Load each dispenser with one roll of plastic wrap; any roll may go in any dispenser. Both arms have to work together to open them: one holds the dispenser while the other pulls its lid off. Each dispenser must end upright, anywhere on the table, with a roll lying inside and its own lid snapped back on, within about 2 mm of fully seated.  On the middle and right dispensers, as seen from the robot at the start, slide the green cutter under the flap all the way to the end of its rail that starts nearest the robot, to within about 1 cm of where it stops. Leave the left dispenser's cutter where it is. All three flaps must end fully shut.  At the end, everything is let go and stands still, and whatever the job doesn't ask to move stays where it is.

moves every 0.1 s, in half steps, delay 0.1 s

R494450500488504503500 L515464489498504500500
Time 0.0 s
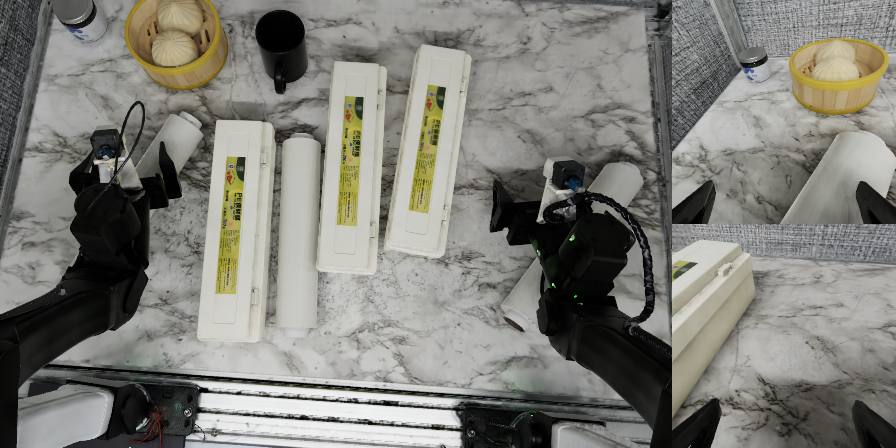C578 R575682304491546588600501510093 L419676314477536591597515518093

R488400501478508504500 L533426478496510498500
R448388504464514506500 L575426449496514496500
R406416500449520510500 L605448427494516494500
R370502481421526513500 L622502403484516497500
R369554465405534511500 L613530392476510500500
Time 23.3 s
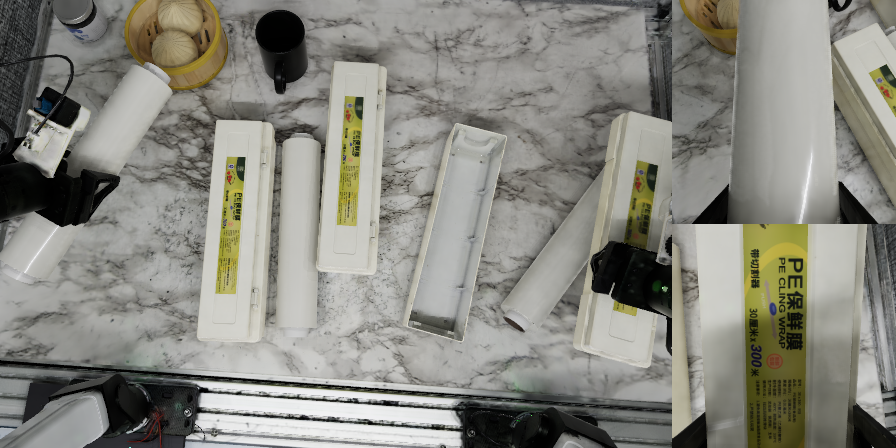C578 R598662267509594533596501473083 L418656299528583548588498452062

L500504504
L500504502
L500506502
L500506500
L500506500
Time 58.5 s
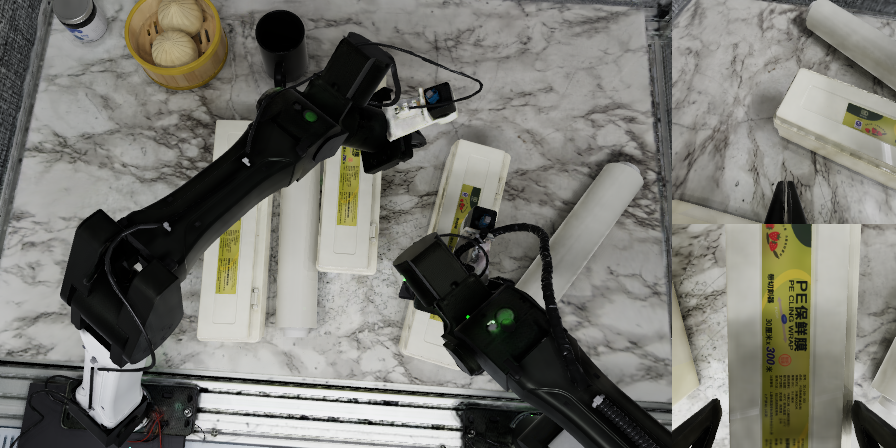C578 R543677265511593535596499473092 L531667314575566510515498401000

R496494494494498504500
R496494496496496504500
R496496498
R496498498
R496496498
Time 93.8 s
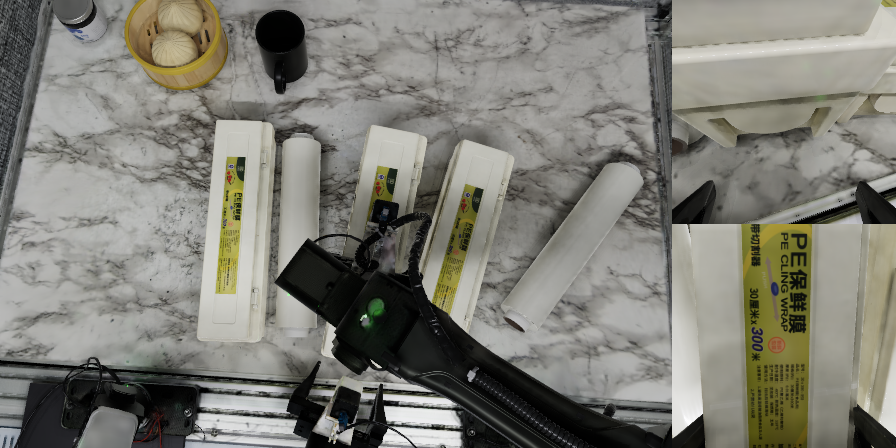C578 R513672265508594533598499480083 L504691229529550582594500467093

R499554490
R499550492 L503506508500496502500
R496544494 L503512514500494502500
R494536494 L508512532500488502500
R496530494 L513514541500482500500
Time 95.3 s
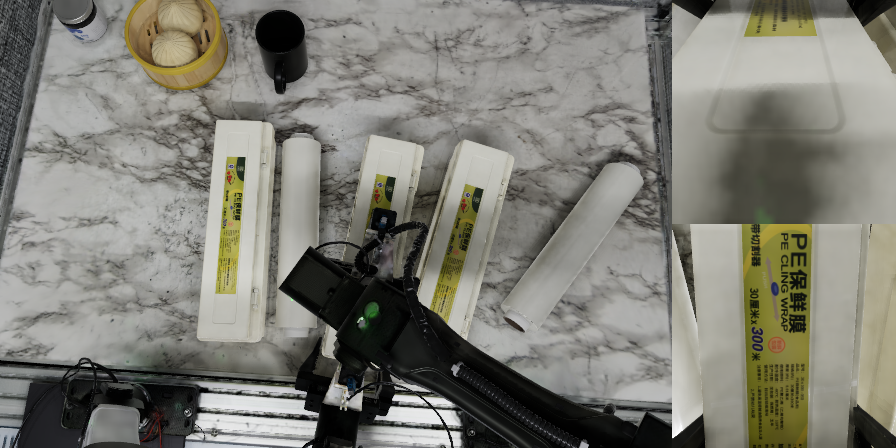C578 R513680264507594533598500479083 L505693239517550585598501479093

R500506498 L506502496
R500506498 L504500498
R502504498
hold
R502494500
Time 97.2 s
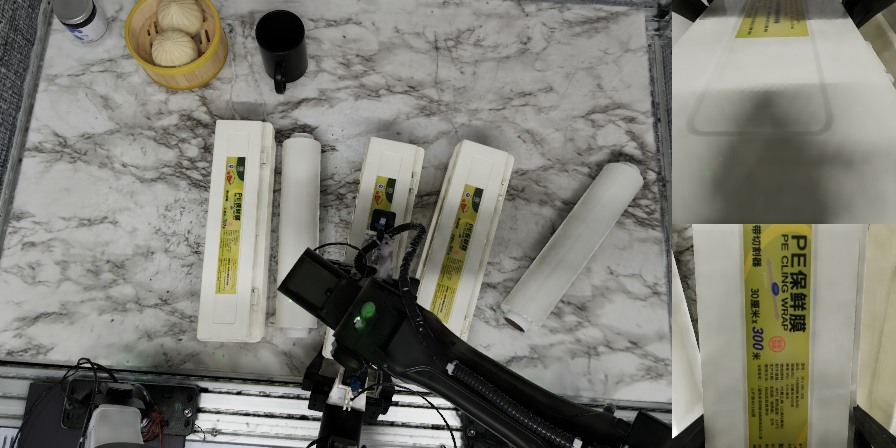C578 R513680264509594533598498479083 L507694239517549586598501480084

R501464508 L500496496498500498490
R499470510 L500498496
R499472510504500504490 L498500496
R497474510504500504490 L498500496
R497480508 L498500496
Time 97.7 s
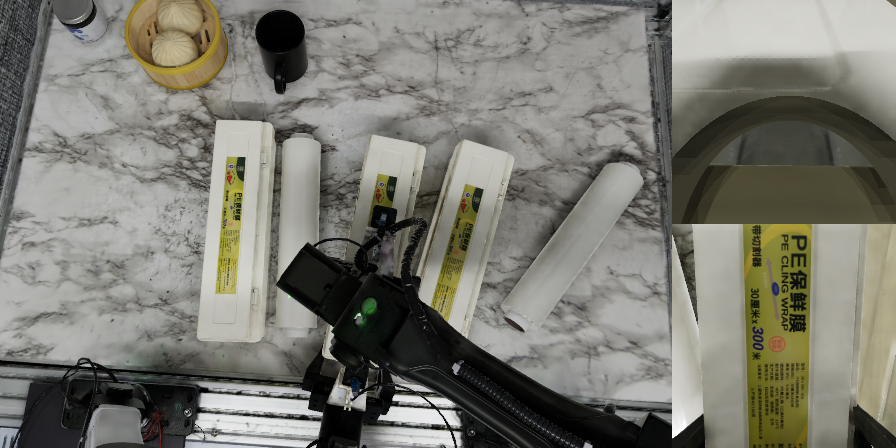C578 R513677264509595531598497479083 L507694239517549586598501480084

R498486506
R498490502 L496500498
R498492500 L496500498
R498494500 L496502498
R498496498 L496502498
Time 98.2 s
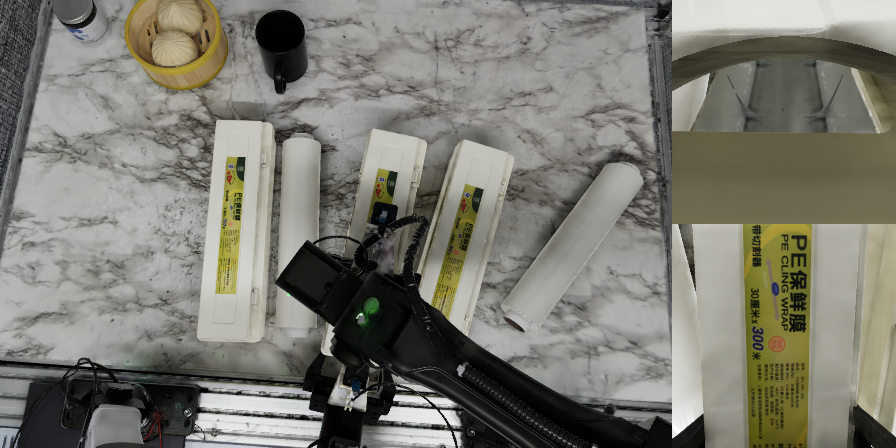C578 R513675265509594533598498479083 L507694239517549585598500480084

R500496498 L496502498
R500498496 L496502498
R498498496 L496502500
R498500496 L494502500
L494502502
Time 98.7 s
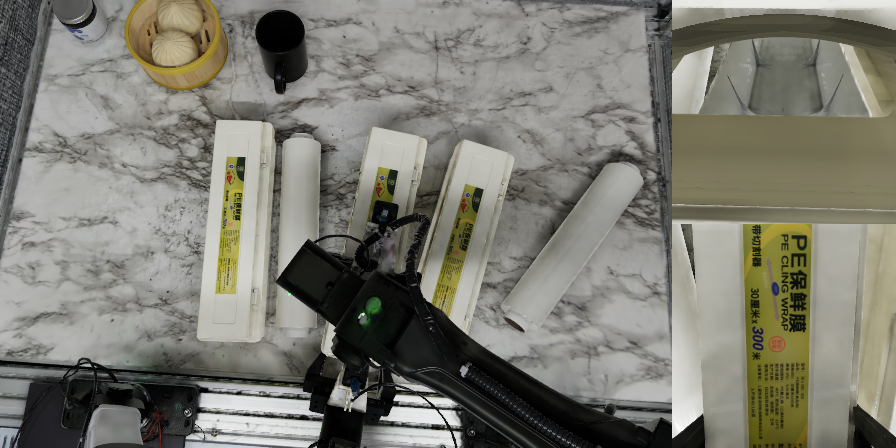C578 R513675266508594534598499479083 L507694239518550585598499480084

L494502502
R500502496 L494502502
L494502500
L494502500
L496502502
L496502502
L496502502
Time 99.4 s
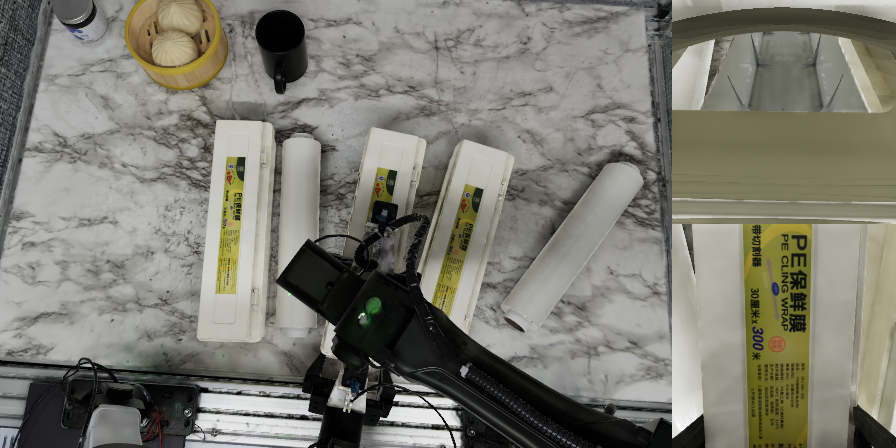C578 R513675266508594533598499479083 L507694238518550585598499480084

hold
R502508498 L498502502502500502514
R502514498 L498502502502500502511
R502514498 L493498482502508502509
R504514500 L487496463500516504500
R504506498 L488488447500520500500
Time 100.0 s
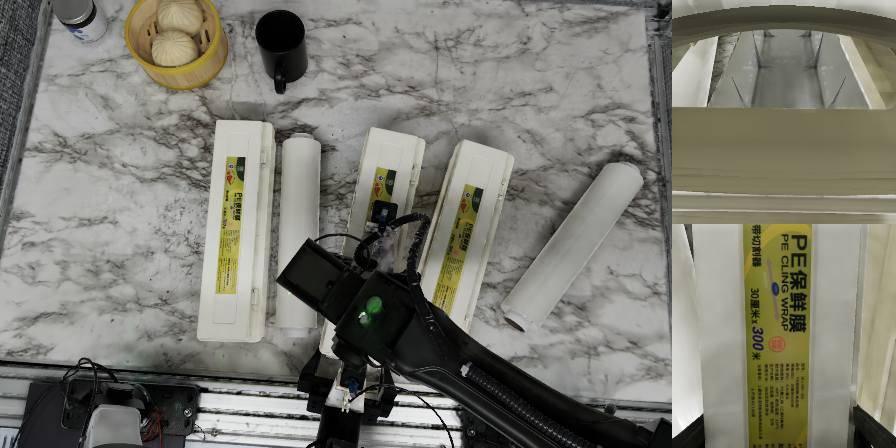C578 R512675266507594533598500479083 L506694239518549585598500479093

R506498500 L498476438498522494500
R506500504 L509470457499516490500
R505502510506502496490 L515470479499508488500
R503508512506502496490 L516476493501502490500
R503510514506502496490 L516480497503500490500
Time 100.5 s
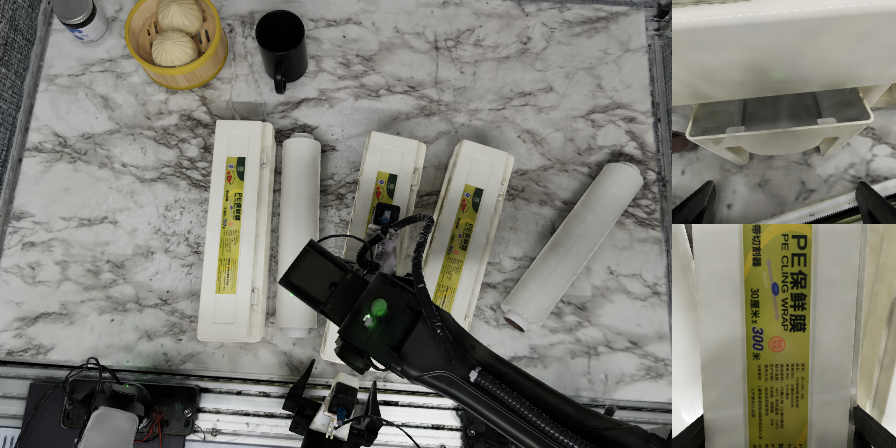C578 R513673264506595530598500479083 L502694230526552581595504468093

R501510514506502498490 L516478497503500490500
R501510514508502497490 L518478499503500490500
R499510512508500497490 L518480499503500490500
R503510512506502496490 L518480499503500490500
R505510510506502496490 L516482499503500492500
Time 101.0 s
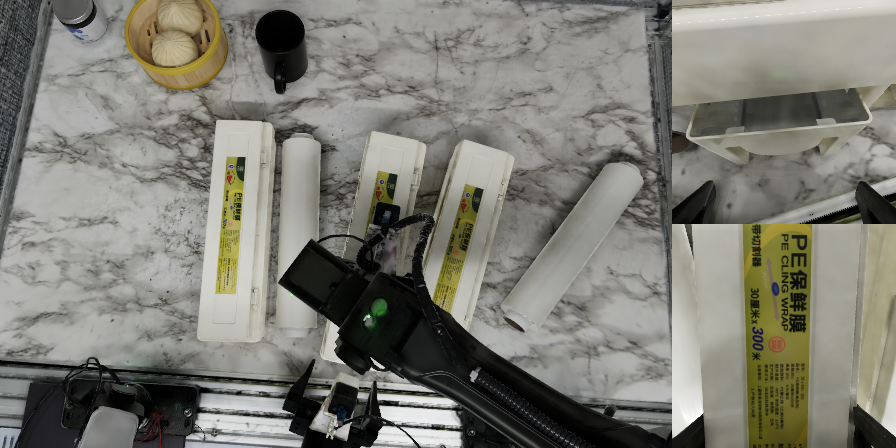C578 R513673264506595530598500479083 L502694230526552581595503468093

R506510506504502494490 L512486501504500494500
R506512504 L506492502
R506512500 L502496500
R504512498
R502508498
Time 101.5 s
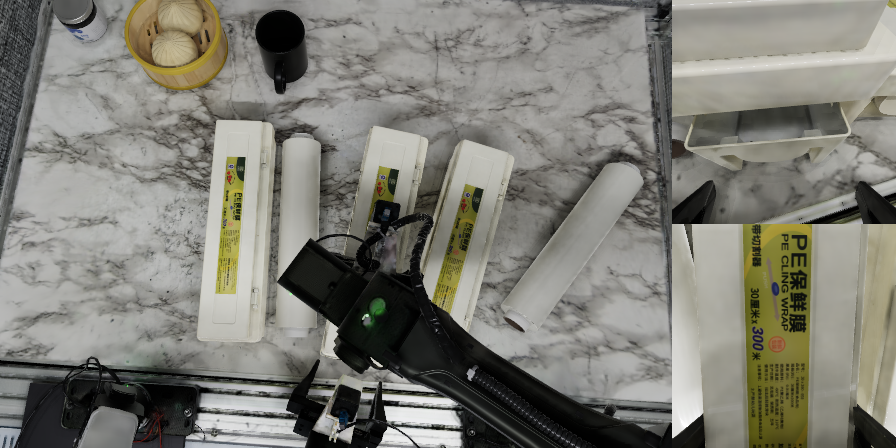C578 R513674265508594533598499479083 L504691230528550582595501468093

hold
hold
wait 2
R510452497
R518404497
R568404493
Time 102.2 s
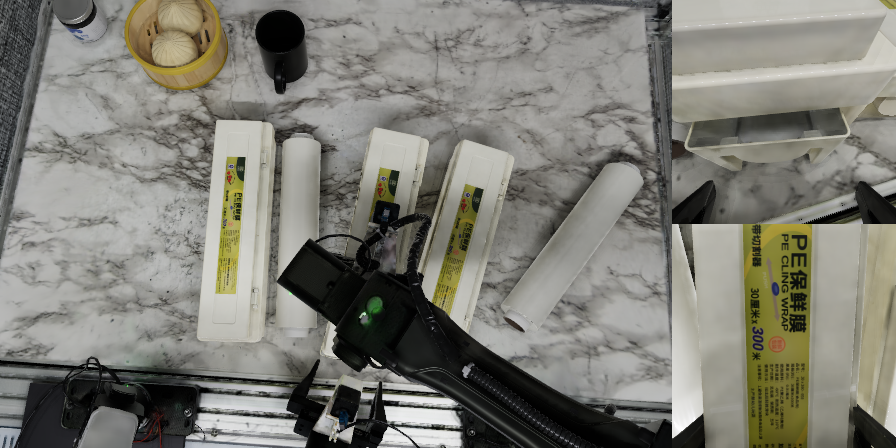C578 R514673265509594532598498479083 L504691230528550582595501468093

R616422490
R671458480498500500490
R685484475
R673498474496494498490
R661502475496488502490
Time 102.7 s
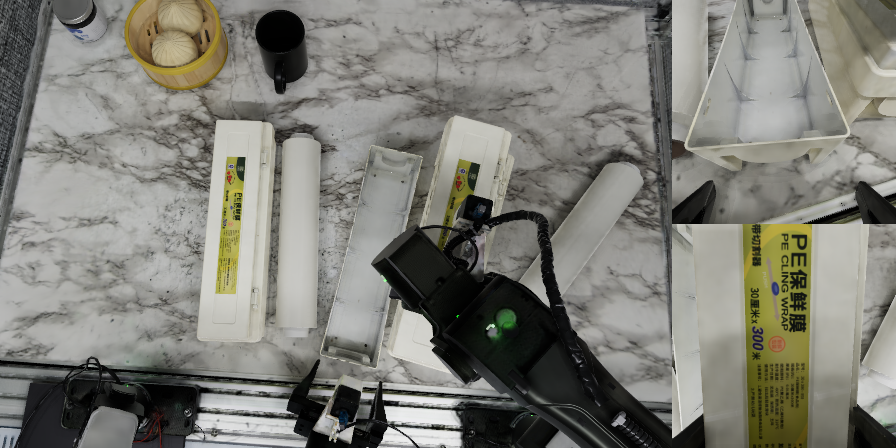C578 R541663264511594533596498472083 L504691230528550582595501468093

R635500479496486504490
R611498484498482506490
R569498489496476506490 L498446496488494503500
R543502491496474506490 L497390492478488506500
R512498497500474506490 L492354503468482508500
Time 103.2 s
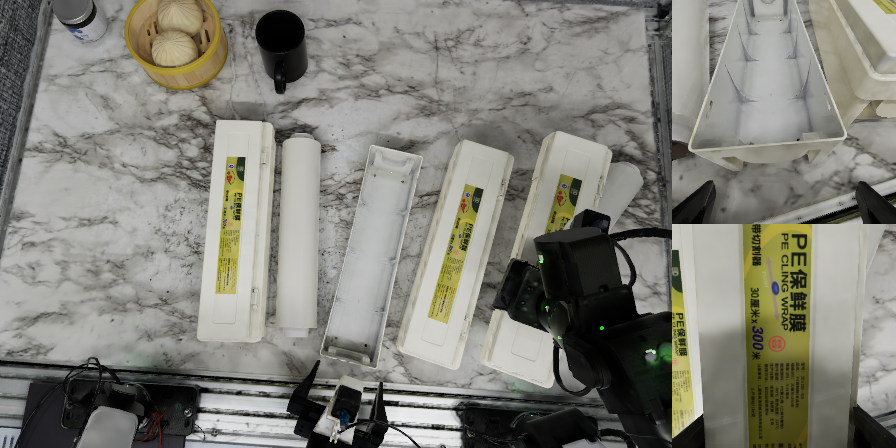C578 R571664260514594530594496467083 L505688229527551582595499469093

R494496500503478508490 L475352518463480517500
R484494503505482510490 L439412572460478529492
R482492505505488510490 L420462612456478537492
R482492505505490510490 L411500638454484537491
R484492507507492510490 L425510639452490529495
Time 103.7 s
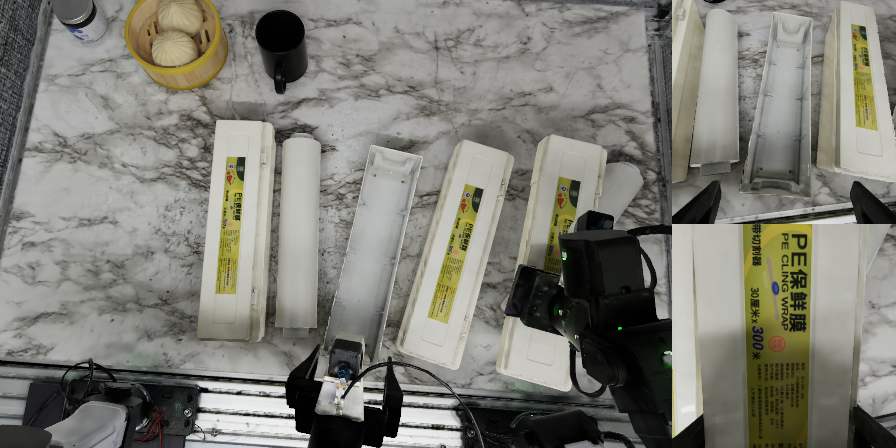C578 R572664259512595529597496475083 L503660242515568572599491488085

R486492507507494508490 L441522632455500521500
R492494507504496506490 L455530629459506515500
R496496504 L469534632464510508500
L477530636468512502500
L499546600476514500500
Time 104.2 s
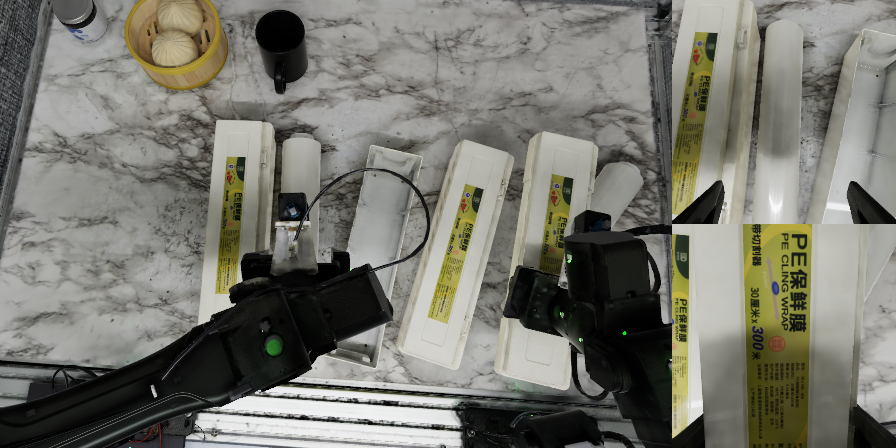C578 R571663260508595531597500478083 L487661271497583556600501503081

L514564561482518499500
L526568522486518499500
L523564510488516499500
L517548507490510499500
L511538507492506499500
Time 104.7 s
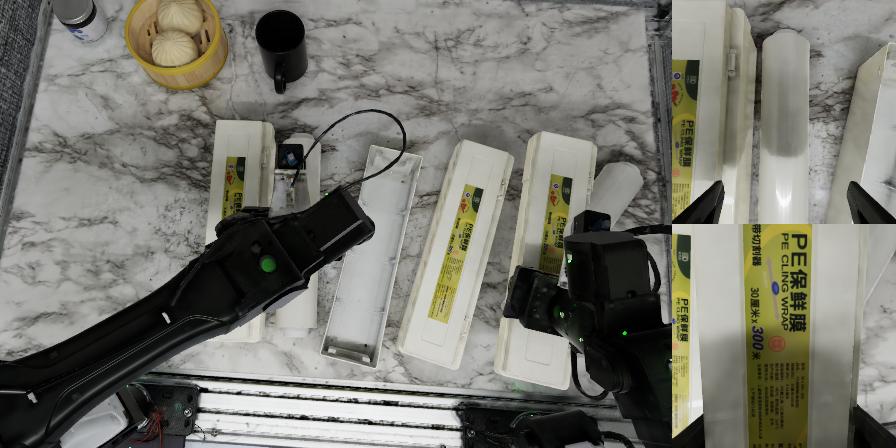C578 R571664260507595531598500478083 L485668285498588548600502500081

L510530503494506498500
L510528501494504498500
L508528499494504498500
L506530500494504500500
L504526500494504500500
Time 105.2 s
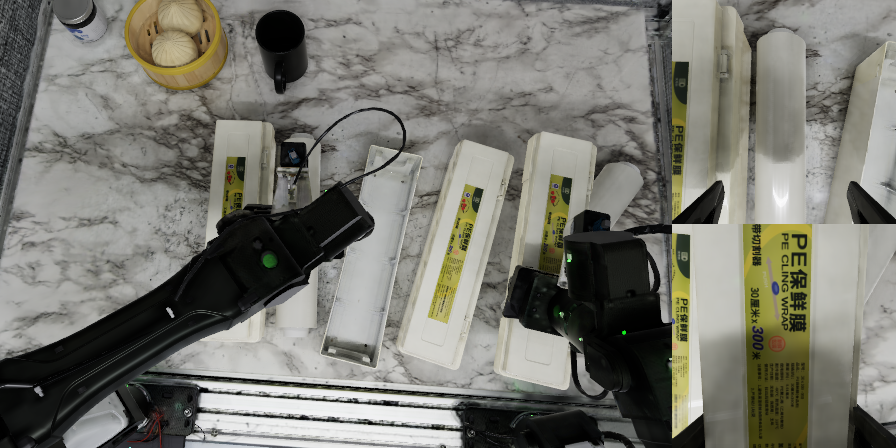C578 R571664260507595531598500478083 L486670286500588547600501499081

L504516500
L504506500
hold
hold
hold
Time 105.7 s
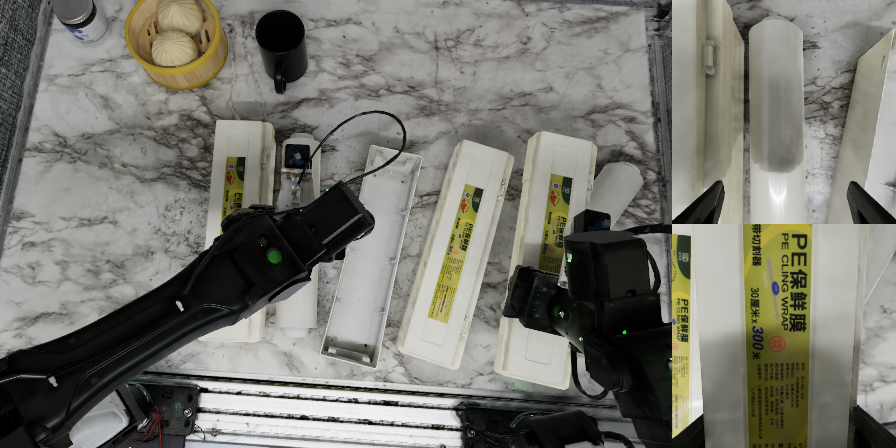C578 R571663260507595531598500478083 L487672286501589545600501497081

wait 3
L496518500496498506491
L492536501493498511491
L490560499489498517495
L486572499487498519500
L486568499487496519500
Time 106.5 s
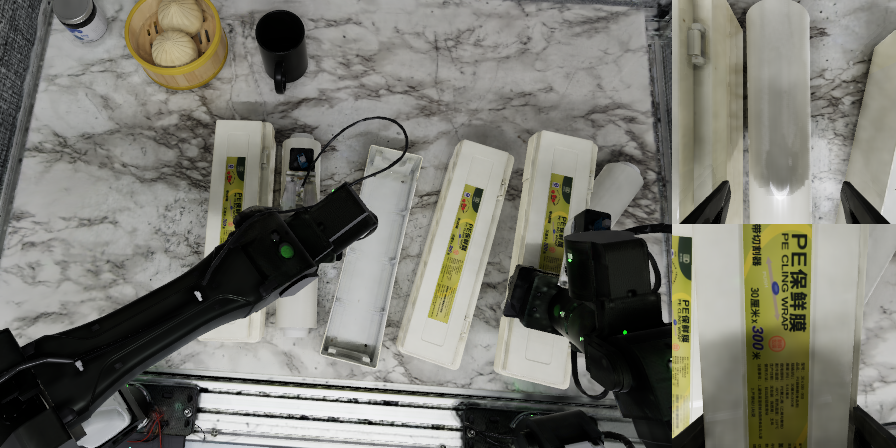C578 R571663260507595532598500478083 L486679285496591542600506497072

L488560501489496517500
L490546503491498513500
L494536504495498510500
L496522506496498506500
L498514506
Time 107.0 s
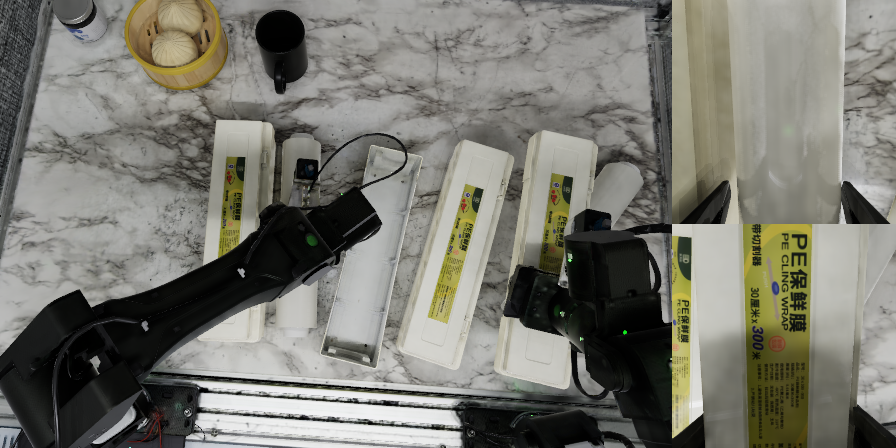C578 R571663260507595532598500478083 L484690285486593534599516497072

L498504506500498504473
L498498506500498502473
L506470504500498502483
L512442501500500504482
L518406503500500502482
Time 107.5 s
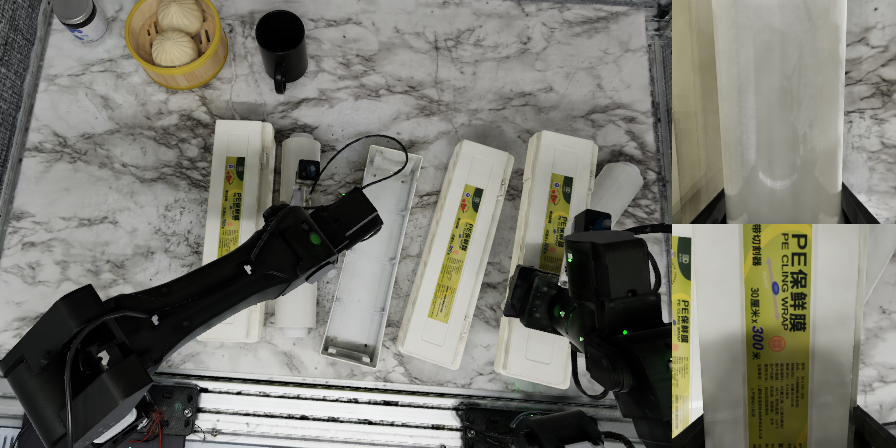C578 R571663260507595532598500478083 L484692285485593533598517497064

L522374504
L517342509511498487490
L509322507518496475490
L496328502520496471490
L492328501520496469490
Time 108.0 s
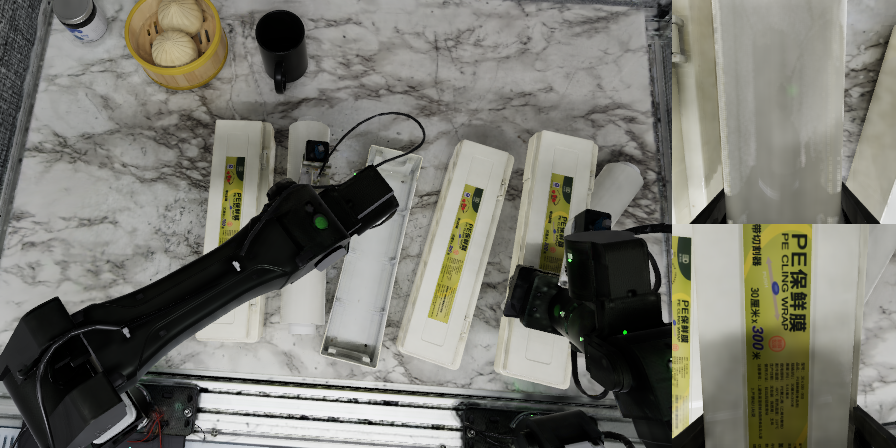C578 R571663260507595532598500478083 L488678286487594532599515496064

L496366506518496475490
L501406512517496481490
L501436510513496487490
L503444510511496489490
L503444512513496489490
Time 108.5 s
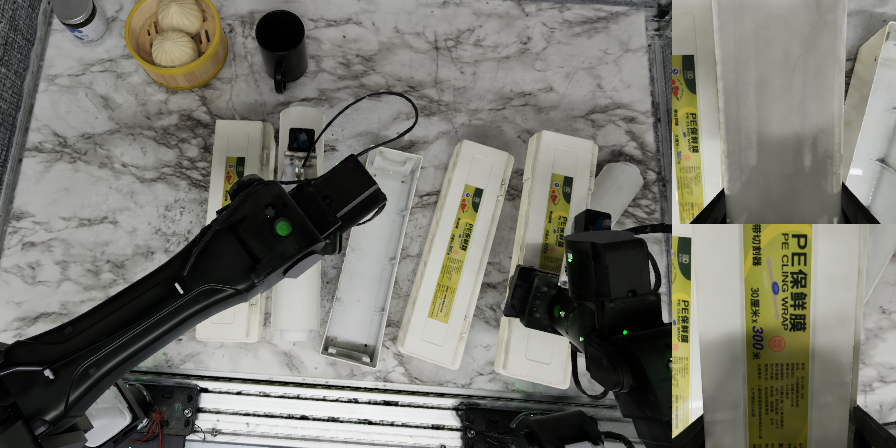C578 R571663260507595532598500478083 L487663284495594534600506497064

L505442514515496489490
L505446516515496489490
L503452514513498489490
L501468510512498493490
L499486508506498500490
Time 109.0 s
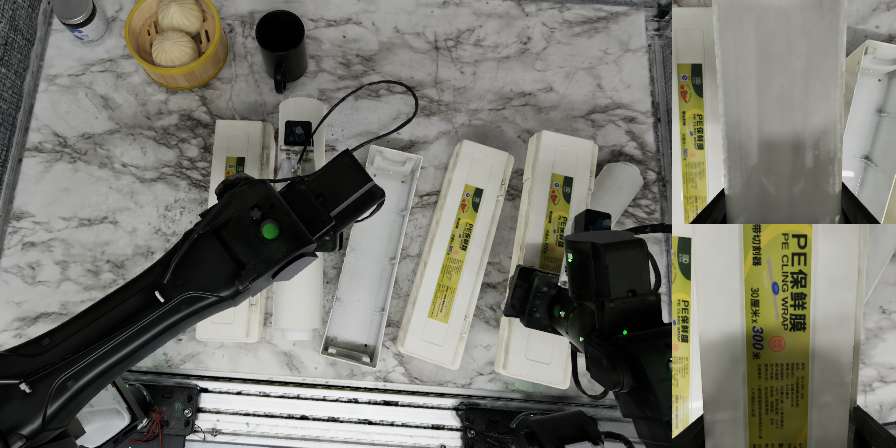C578 R571663260507595532598500478083 L488657285500593537600501498064

L498502506
L500506504
L502510504
L502510502
L502510502
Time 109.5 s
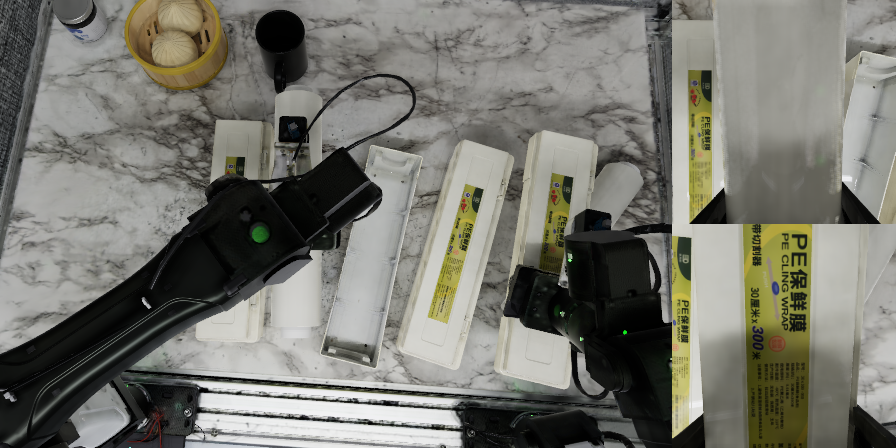C578 R571663260507595532598500478083 L487655285500592539600501499064

L557508484506512496490
L610506466509526491490
L649508456515534485490
L667510454516536477490
L619536478518522471490
L570560499520510469490
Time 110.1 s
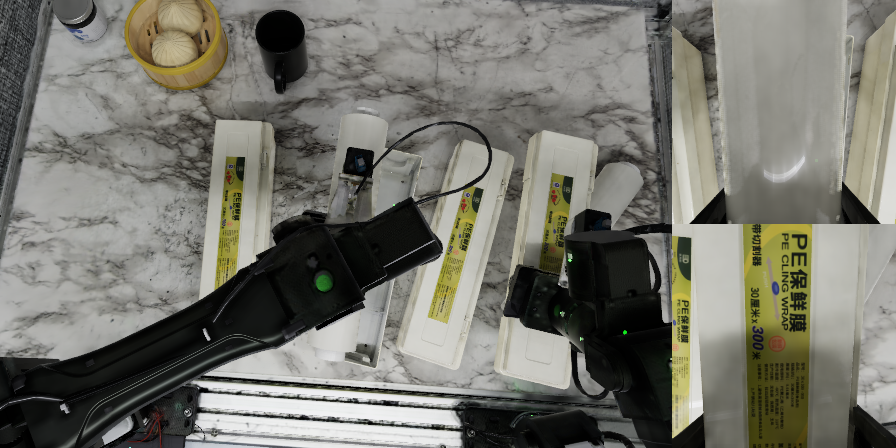C578 R571663260507595532598500478083 L506658277511589544598497482064

L531554514514502475490
L515522513511500481490
L525474514513500479490
L531460518512500475490
L523464510511500481490
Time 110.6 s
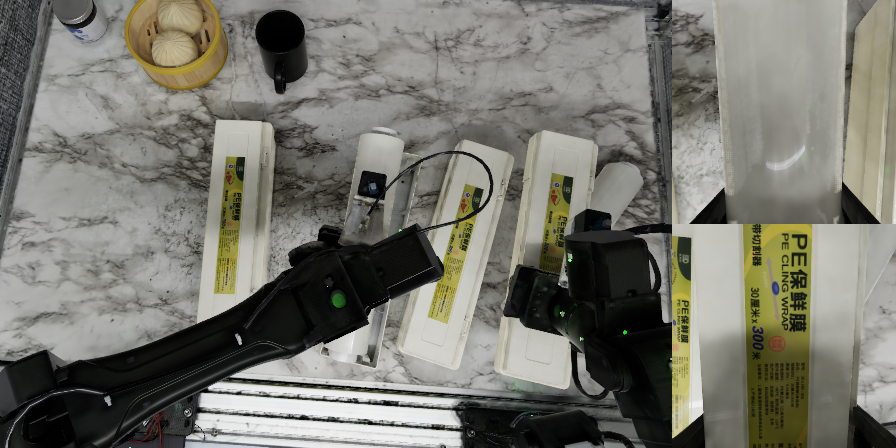C578 R571663260507595532598500478083 L510670277516587546598493479064

L515468507507500485490
L510474505507500487490
L506482504503500492490
L504494502
L500506498
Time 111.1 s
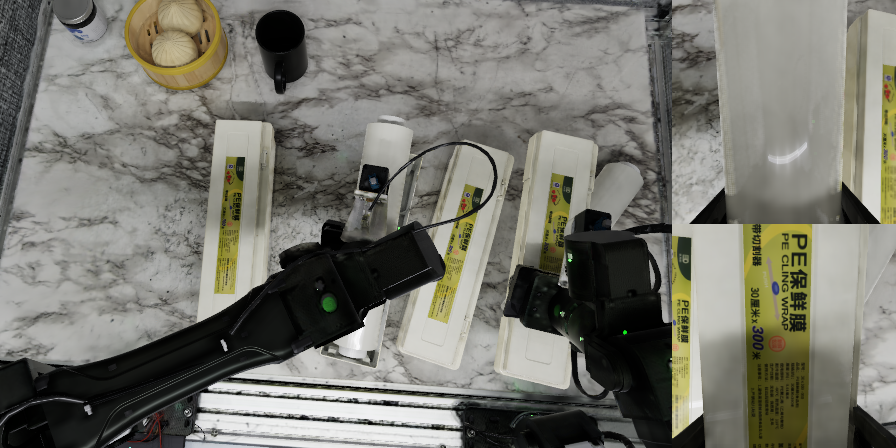C578 R571663260507595532598500478083 L513664278523584550597486479064

L498510498
L498510498
L500508498
L500506500
L500506500
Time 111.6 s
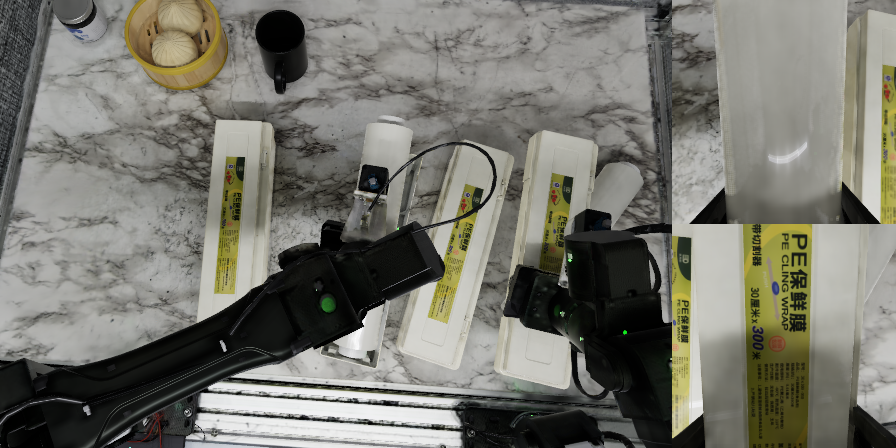C578 R571663260507595532598500478083 L512665278523584550597486479064

L502528502496500506490
L502550504493500513490
L502568504491500517490
L502582502489500521490
L503568490491504517490
L507548479495506512490
L506530470497508508490
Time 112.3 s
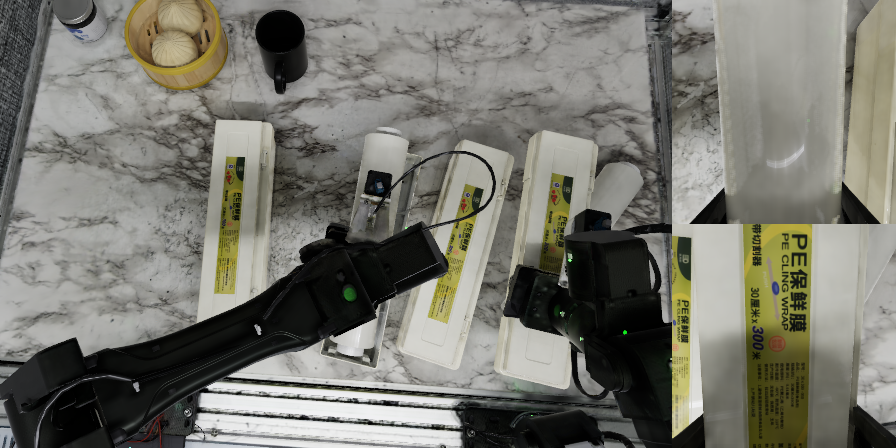C578 R571663260507595532598500478083 L512674278515587546598494480064

L504528464497508508490
L501530462495510510490
L496528466493508513490
L492532476491504513490
L489538483489502515490
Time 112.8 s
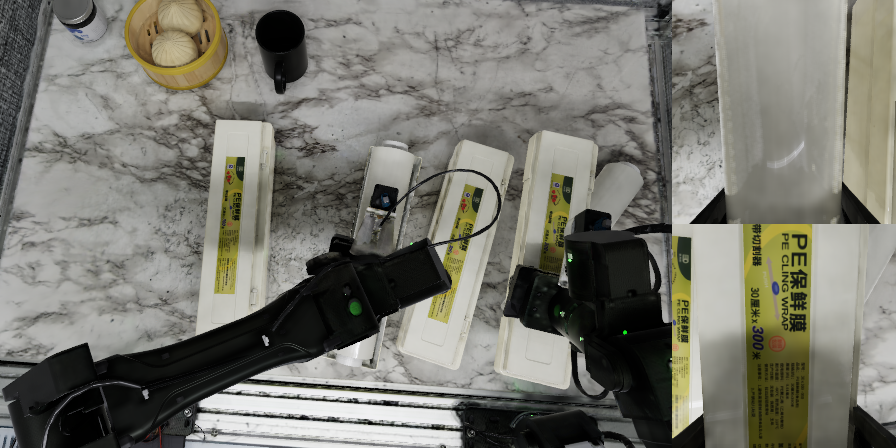C578 R571663260507595532598500478083 L513677275516588545597495476064

L487548483485502517490
L487556483483502521490
L489546481483504519514
L491532481485504515506
L493520482487504511500
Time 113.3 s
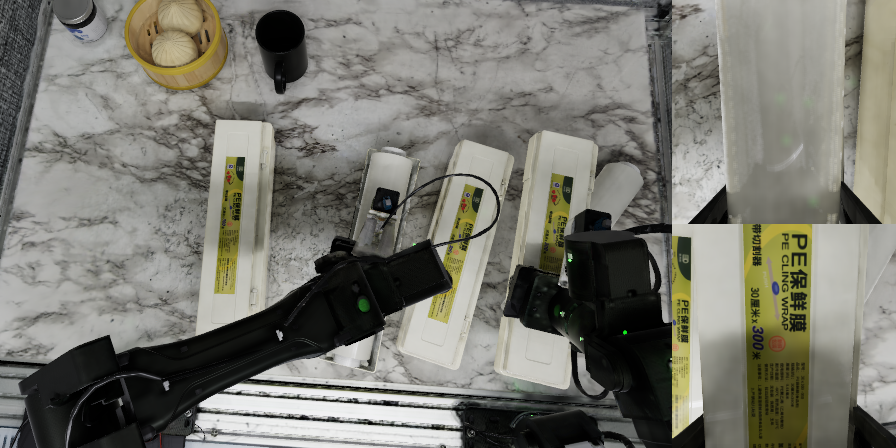C578 R571663260507595532598500478083 L514680275513589544597497476069

L482530477485504515500
L474506474483504519495
L474478474483504519495
L471438480491520515495
L463418483495538510500
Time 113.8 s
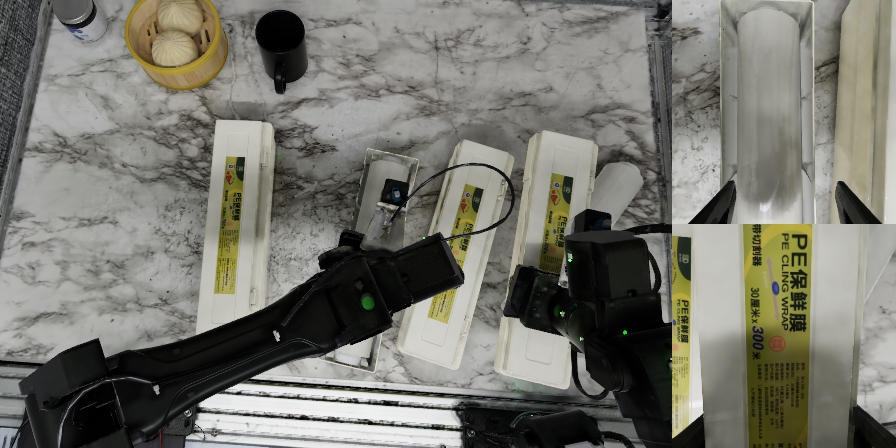C578 R571663260507595532598500478083 L517673276517587546597494476064

R452502495 L443450510501558510486
R405504491 L438490536505570508487
R367506485 L440540556505578508481
R365506485502512502490 L456568559507588508487
R375504487504522500490 L476564558508596499481
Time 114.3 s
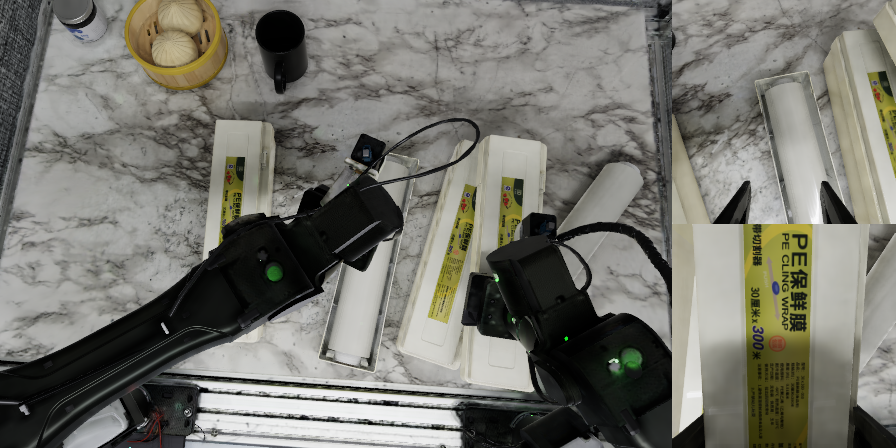C578 R557664259505595531599499486083 L507657286532581550589492455044

R379504490504526500490 L488548553511600491488
R428510497506526500490 L494534553513602485481
R476518502506524500490 L497534548513604483487
R510514503506520500490 L502548536507598485481
R516510503504512498490 L510554523503592488487
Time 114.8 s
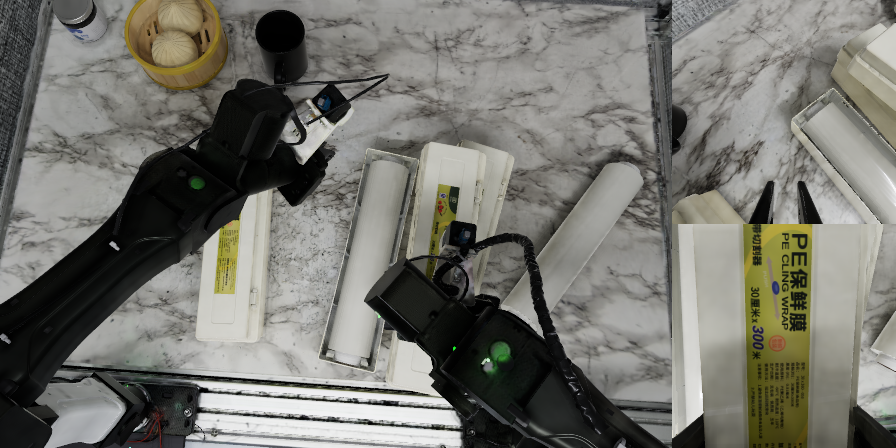C578 R534665257506595531598500481083 L495660309557571541559500419008

R516512499502508496490 L520544501499580486500
R516512499502506496490 L525536484495568486500
R516512497502504494490 L524538464487552491500
R516512497502504494490 L519544455481538493500
R514508497502504496490 L515550451476526498500
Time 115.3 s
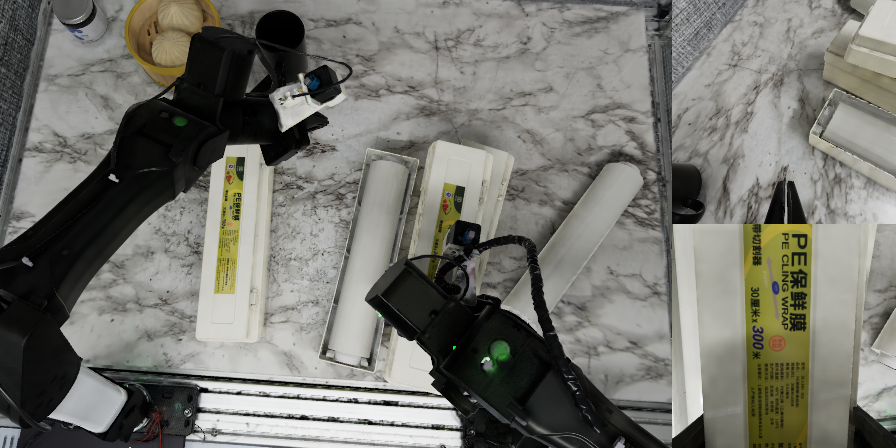C578 R534666257506595532598501478083 L495660319571564529531508405000

R508502499 L511552455474520498500
R504498500 L509554457472516500500
L509554457470516500500
L507550461472514500500
L506534468478510500500
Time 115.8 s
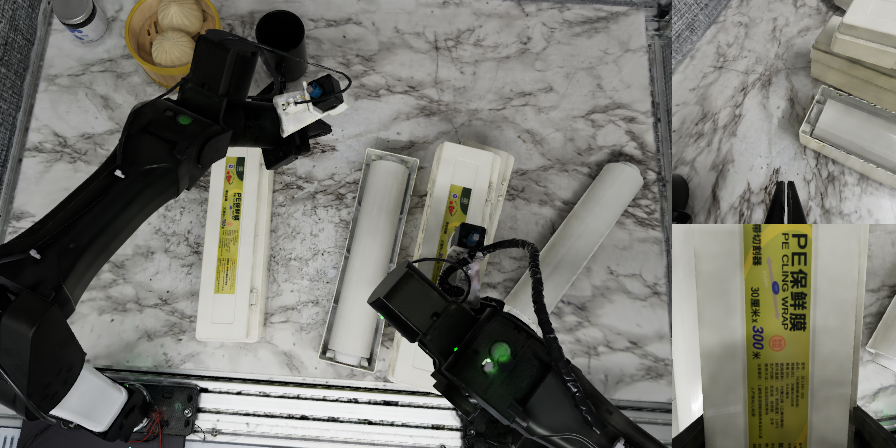C578 R536667257509594532597499476083 L497662317573564523524507403000

L504510478488506497500
L503496488496504496500
L504494494
L502496498
hold
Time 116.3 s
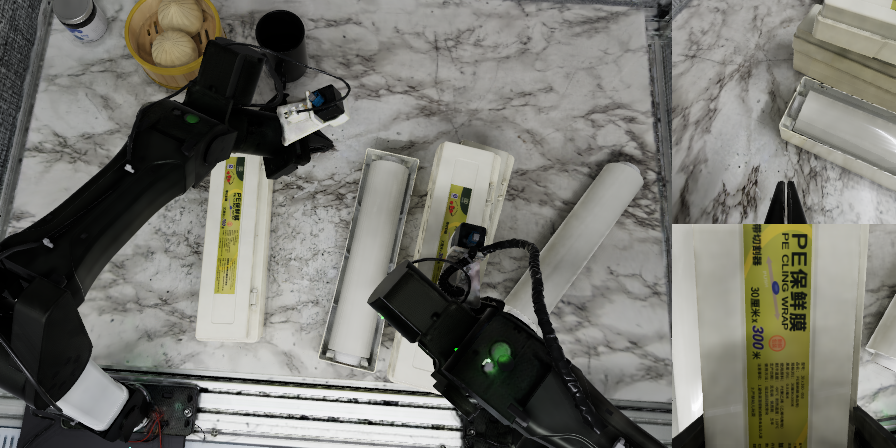C578 R536667257509594532597499476083 L497667312574566513520497402000

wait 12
R464502504502498500490
R426504509504496502490
R397508517506496502490
R382506526508498505490
R386510530511504507490
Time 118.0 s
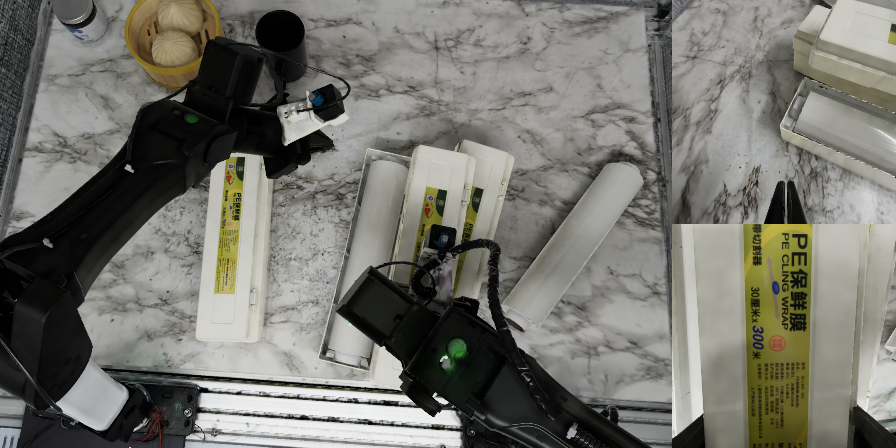C578 R527669257509594532598497480083 L497667313574566513520497402000

R392516530509506507490
R427528523508506505490
R459538519506506504490
R483524513506504504490
R495518508
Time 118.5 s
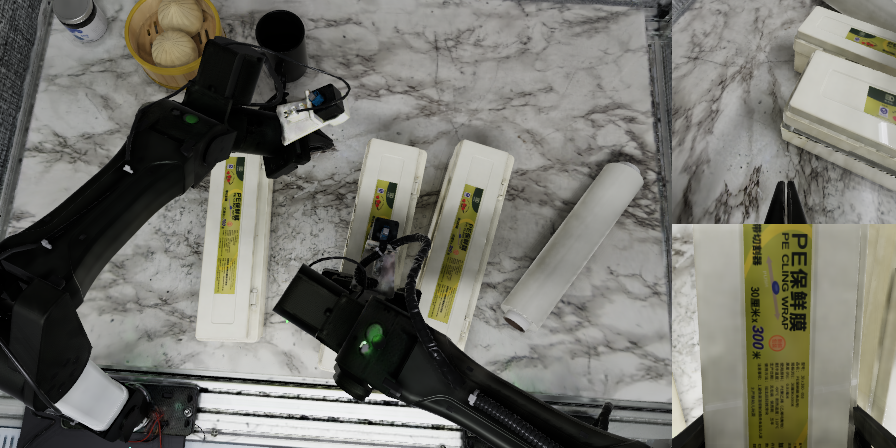C578 R512674260506594535598501478083 L497666313574566514520498402000

R496512506
R496508506
R498508504
R498508504
R500508504
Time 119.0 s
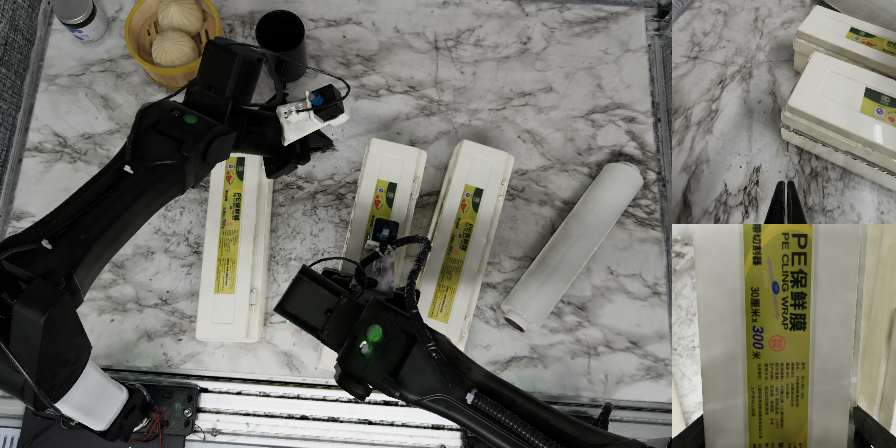C578 R512675261506593536597502478083 L497667313574566514520498402000

R500506502
hold
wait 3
R498502500
R496504500
R496508500498500498490
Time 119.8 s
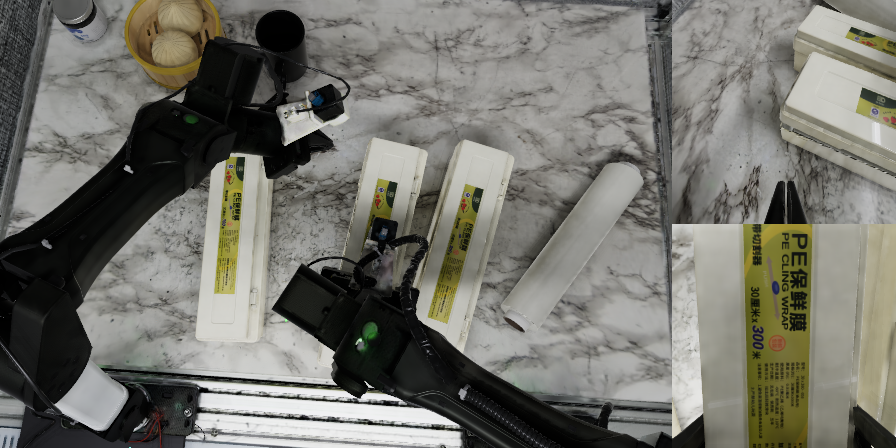C578 R512676261507593536597501477083 L497667313574566514520498402000

R496512500498500496490
R498512500498500496490
R496510502498500496490
R496508502
R496508502498500496490
